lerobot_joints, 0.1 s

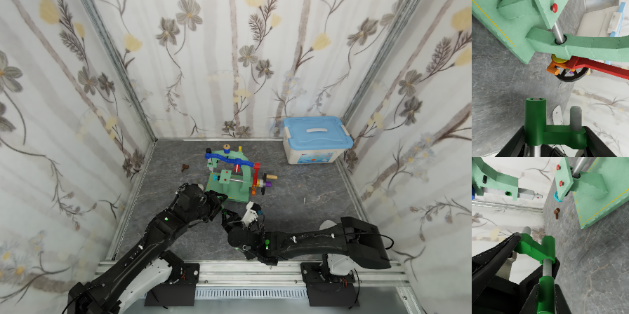R joints 84 92 52 13 48 99, 173 99 190, 81 51 -30, -15 -32 -94, 14. L joints -33 47 37 -24 15 -82, 215 113 197, 53 -65 -54, 36 -41 84, 51. Camera -126 60 897, 63 0 -78, 0 -100 0
{"right_j1.pos": 83.7, "right_j2.pos": 92.1, "right_j3.pos": 52.4, "right_j4.pos": 13.4, "right_j5.pos": 47.9, "right_j6.pos": 99.1, "right_grip.pos": 14, "left_j1.pos": -33.4, "left_j2.pos": 47.2, "left_j3.pos": 37.0, "left_j4.pos": -23.5, "left_j5.pos": 14.5, "left_j6.pos": -82.3, "left_grip.pos": 53}

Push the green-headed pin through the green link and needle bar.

{"right_j1.pos": 85.9, "right_j2.pos": 89.5, "right_j3.pos": 52.3, "right_j4.pos": 10.8, "right_j5.pos": 46.9, "right_j6.pos": 99.1, "right_grip.pos": 0, "left_j1.pos": -31.8, "left_j2.pos": 47.5, "left_j3.pos": 37.1, "left_j4.pos": -23.4, "left_j5.pos": 8.9, "left_j6.pos": -82.4, "left_grip.pos": 39}
